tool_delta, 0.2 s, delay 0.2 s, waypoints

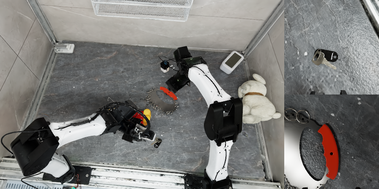R 168 822 470, -14 97 18, 76 -1 65, 52. L 21 842 221, 65 74 -17, -38 13 -91, 28. Camera 924, 1 89 46, 100 -1 0

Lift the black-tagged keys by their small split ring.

R491502541501473501499 L505487534508492519499
